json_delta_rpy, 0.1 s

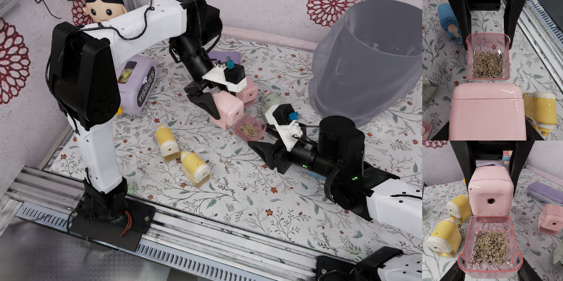R 220 -10 165, 38 86 -33, 92 -40 1, 54. L 266 91 187, -30 -60 -75, -90 43 1, 55. Camera -134 -5 695, 50 16 -85, 28 -96 -2

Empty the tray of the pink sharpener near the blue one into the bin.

{"right": {"position": {"x": 0.4, "y": 0.4, "z": -0.1}, "grip": 0.37}, "left": {"grip": 0.34}}
